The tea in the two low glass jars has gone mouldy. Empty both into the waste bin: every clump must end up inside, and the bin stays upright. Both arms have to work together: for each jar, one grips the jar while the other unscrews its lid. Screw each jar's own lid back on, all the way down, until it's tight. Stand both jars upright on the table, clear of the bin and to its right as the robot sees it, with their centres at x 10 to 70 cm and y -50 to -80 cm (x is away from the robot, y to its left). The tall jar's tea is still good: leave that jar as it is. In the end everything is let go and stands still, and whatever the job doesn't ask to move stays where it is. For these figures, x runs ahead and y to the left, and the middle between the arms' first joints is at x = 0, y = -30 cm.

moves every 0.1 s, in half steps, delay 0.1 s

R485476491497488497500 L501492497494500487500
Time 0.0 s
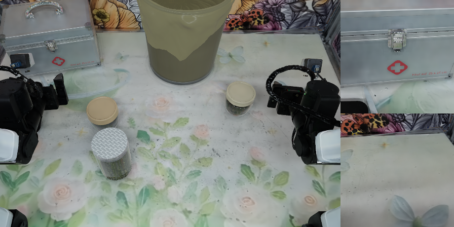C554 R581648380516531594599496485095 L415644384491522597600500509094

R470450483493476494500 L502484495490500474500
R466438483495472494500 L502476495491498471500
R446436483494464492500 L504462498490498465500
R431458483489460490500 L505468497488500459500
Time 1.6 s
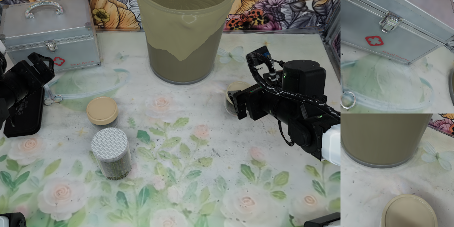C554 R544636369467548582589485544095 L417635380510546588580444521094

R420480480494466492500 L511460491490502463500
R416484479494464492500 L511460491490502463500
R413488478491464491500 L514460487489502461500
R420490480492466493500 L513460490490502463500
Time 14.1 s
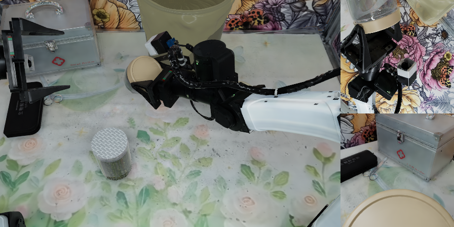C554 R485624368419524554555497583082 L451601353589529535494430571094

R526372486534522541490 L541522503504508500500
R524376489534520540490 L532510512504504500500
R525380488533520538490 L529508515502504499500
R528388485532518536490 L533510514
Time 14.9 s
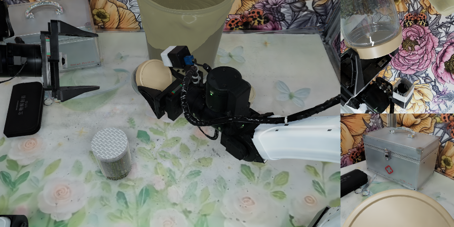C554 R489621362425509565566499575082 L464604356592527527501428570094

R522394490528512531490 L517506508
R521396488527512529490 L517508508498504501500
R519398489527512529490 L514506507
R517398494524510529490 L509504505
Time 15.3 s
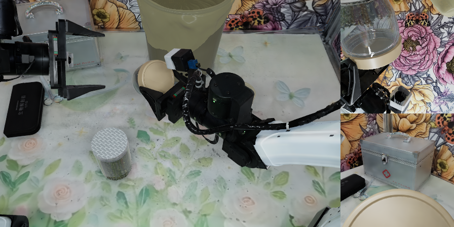C554 R490620360427506568568499573082 L466605357593528525502429570094

R517400499523508527490 L505500502
R515400500523506527490
R514402498522506525490
R514402498524506524490
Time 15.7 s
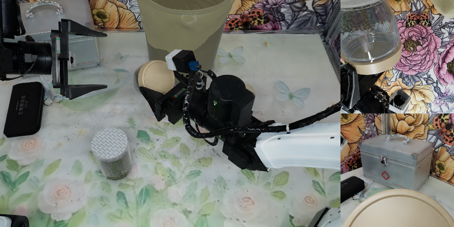C554 R491619360428504569569499572082 L467605357593528525502429570094

R513410499522506523490
R508432498517504518490
R503458501512502512490
R498478501507500506490
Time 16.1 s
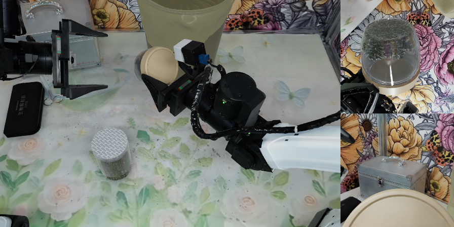C554 R493609360430492571571500570082 L467605357593528525503429570094

R496490502
R496496502
R496500502
R496502502
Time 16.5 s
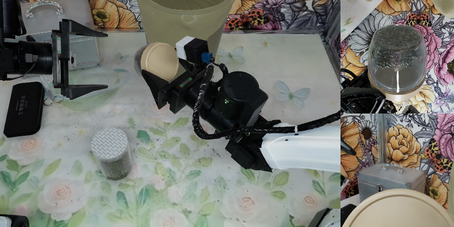C554 R493607360430489571571500570082 L467605357593528525503429570094

R496504502
R496506502
R498506501
R498508501
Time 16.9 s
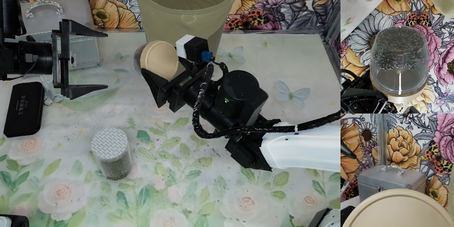C554 R493606360430488571571500570082 L467605357593528525503429570094

R498508501
R498508501
R498508501
R498508501 L524512513
R498508501 L547524527
R500506500 L557532533
R500504500 L559544541
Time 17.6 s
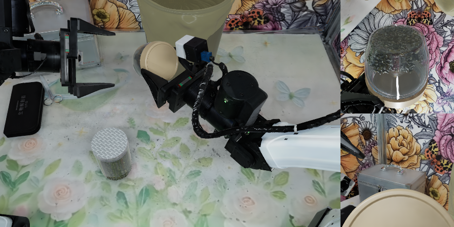C554 R493607360430489571571500570082 L472605359593528523504428569094

L559548546497494499500
L555542543497494499500
L553534533500492500500
L546522523500492500500
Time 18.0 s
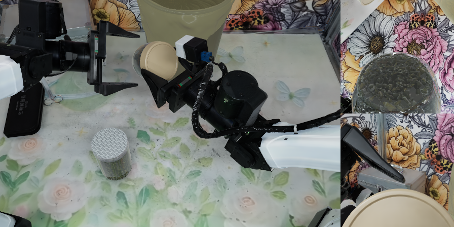C554 R493607360430489571571500570082 L483611364594528522505429570094

L542516516502494499500
L526516512500494500500
L519512507498494501500
L515506500498494501500
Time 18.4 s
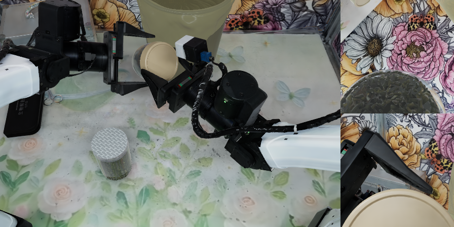C554 R493607360430489571571500570082 L490612366593527523504428570094

L517502494
L515500493
L511500495
L510496493
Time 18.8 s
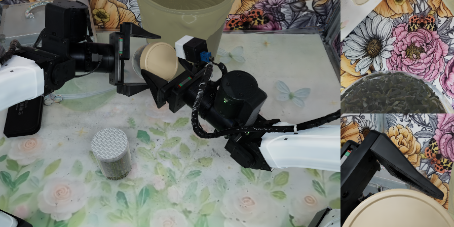C554 R493607360430489571571500570082 L493612365593528523504429571094

L506496495
L501496497
L497494499
L496494500504498498466
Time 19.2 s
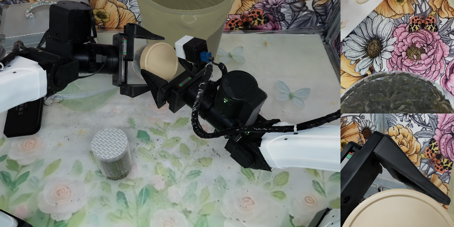C554 R493607360430489571571500570082 L494613365593529524504430571094

L495494498502498499466
L497494497504498498482
L497494497504500498482
L497494497504500498482
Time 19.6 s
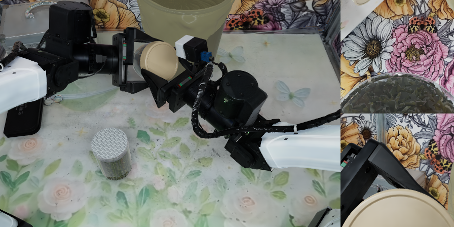C554 R493607360430489571571499570082 L494613364593529524503430571079

L499494498
L501496497
R500504500497500499514 L501496497
R500504500497500499513 L500496500
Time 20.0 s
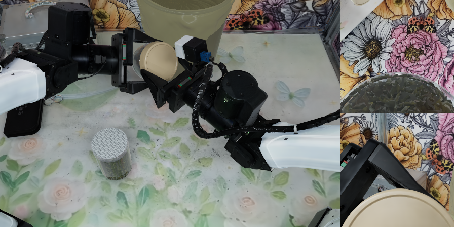C554 R492607360430489570571499571082 L494613364593528525502430571079

R500502500498500501511 L502496499
R500504500 L502494499
R500504500 L502494499
R500506500 L502494499
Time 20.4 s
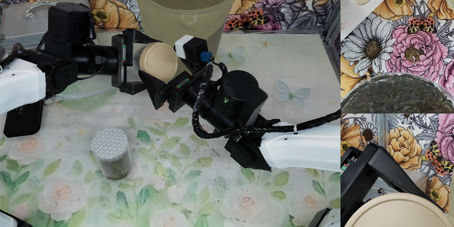C554 R492606360430488570571499571093 L494613364593529525503430571079

R500506500 L502494499
R500506500 L502494499
R501506502485500487500 L500496500
R500508500476500476500 L500496500
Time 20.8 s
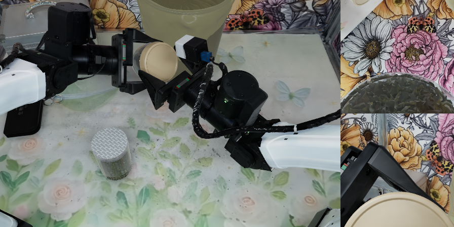C554 R492606360430489570571499571093 L494613364593528525502429571079

R502506499465500468500 L502496499
R504514498460500461500 L502496499
R504540498452500454500
R505560497448500449500
